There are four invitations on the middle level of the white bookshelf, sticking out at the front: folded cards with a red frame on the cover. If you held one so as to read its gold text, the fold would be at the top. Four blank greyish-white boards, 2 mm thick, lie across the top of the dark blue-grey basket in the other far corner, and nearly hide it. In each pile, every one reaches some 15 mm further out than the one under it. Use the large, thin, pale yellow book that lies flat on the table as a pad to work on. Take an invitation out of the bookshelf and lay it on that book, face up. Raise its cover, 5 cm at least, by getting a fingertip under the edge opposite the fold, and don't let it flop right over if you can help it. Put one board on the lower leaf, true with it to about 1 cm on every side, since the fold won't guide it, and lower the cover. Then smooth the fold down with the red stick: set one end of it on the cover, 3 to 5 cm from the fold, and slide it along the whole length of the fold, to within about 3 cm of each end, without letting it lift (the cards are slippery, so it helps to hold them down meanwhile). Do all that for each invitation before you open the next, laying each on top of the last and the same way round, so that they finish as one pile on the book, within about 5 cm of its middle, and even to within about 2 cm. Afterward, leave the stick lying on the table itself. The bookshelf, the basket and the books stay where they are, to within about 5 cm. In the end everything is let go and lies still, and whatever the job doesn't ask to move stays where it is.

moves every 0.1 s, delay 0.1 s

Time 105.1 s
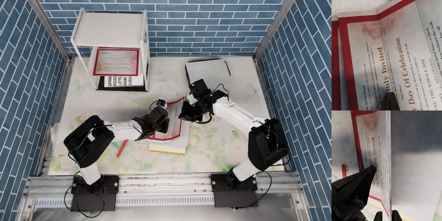C563 R513716353451587507586550486011 L495735358537578551592479466000

L490522488493501507500
L490522488493501507500
R501500500500500502490 L490522488493501507500
R503502499501500503490 L490522488493501507500
R503502499501500503500 L490522488493501507500
R502502498500500503500 L490522487493502507500
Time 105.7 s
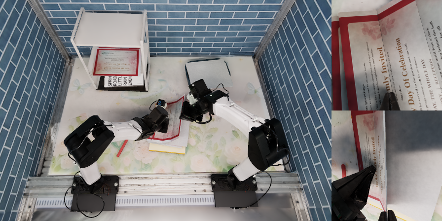C563 R513716353451587507586550487002 L495735358536577552592480466000

R503502498501500507500 L491522487492502506500
R504502497501500511500 L491522487492502506500
R506503497502500516500 L490522487492502507500
R506501497503500520500 L490522488493501507500
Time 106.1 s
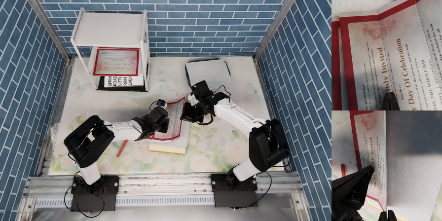C563 R514717353447585508584553487002 L495735358536577552592480466000

R507501497503500524500 L490522488493501507500
R507500497504500526500 L490522488493501507500
R506499497503499526500 L488510488493502508500
R504498497503499525500 L486498488494502509500
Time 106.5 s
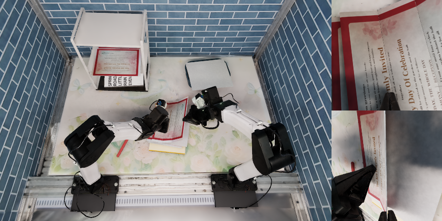C563 R517720352432573511572569488002 L495735358537577552592480466000

R503495497503499522500 L483484487496503510514
R502495497503500519500 L481470486498503510505
R500494497502500514500 L487471491500502507500
R499493496500501508500 L490468487510502505500
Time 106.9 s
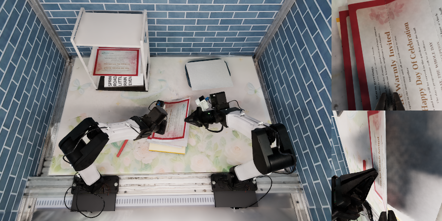C563 R519721352420558513557581490002 L490732353530583546592487464002

R500492494497502504500 L492467480519503504506
R501490491494504498500 L488466472525502506508
R501487489492506493500 L488463475529500506507
R497483490492506487500 L490461482531497506506
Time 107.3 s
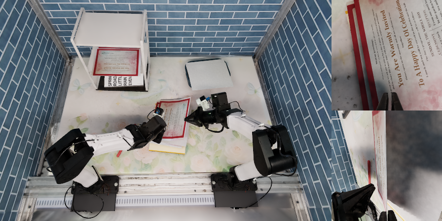C563 R519719352420558514557581487002 L487728343527579554590498457006

R494480491493506484500 L490461484532496507505
R494482493493505482500 L493461484531494509509
R496486493492505480500 L495461484530492510506
R497489494492504480500 L501460485529490512511
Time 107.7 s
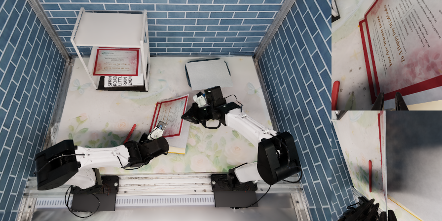C563 R514710351428568514566573484002 L486721333522565573587521455015

R496491495492504481500 L507459486528488513509
R502502495492504485500 L505466494521489509505
R503506495493503489500 L504469497518489508511
R504507495495502492500 L503472498515491507511
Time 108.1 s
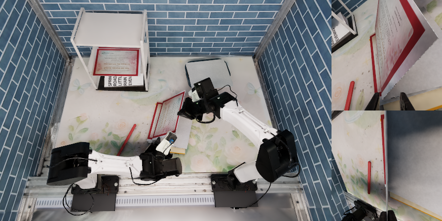C563 R510704352439578514576563482002 L491714326511551585584541464027

R500503497497501494500 L510473497514492507506
R497500499498500496500 L510476495512494506500
R498500499498500497500 L505478497510495505500
R498500500498500498500 L502480498509496504506
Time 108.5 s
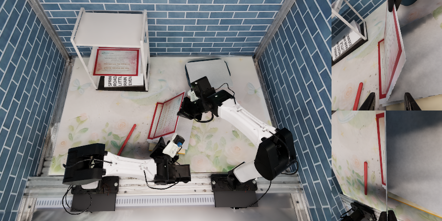C563 R509703352443581513579558481002 L496710324502543590582551474035

R497500500 L502481499508497504506
R496499501499500498500 L504482499508497503500
R495498501 L505482499508497503500
R496498501500499499500 L505482498507498503500
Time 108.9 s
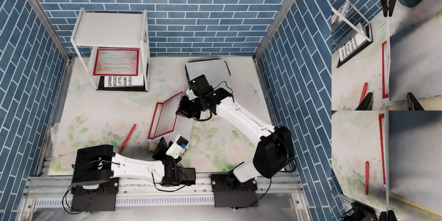C563 R507702352444582513579558481002 L497709323498541591581555477040

R496499501 L505482498507498503500
R498501501 L502484499507499502500
R499502500 L501486500506499501500
R500503500 L499487501505500501500
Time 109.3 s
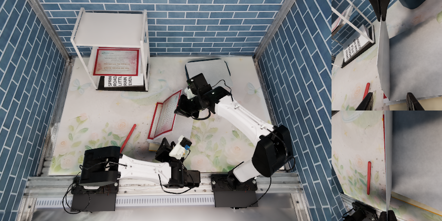C563 R506701353443581513579558482002 L499707322496538592579557480040

R501503499 L501487501505500500500
R501503499 L502487501505500499500
R501502500 L502487501505500499500
R501502499 L502489501504500499500
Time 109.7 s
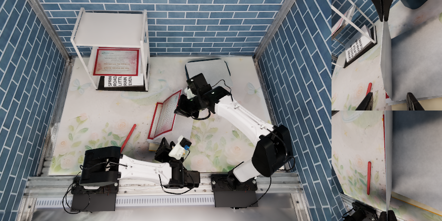C563 R506701353444582513580558482002 L498706322495536593579558482040

R500502499 L501493501
L500497501
hold
hold
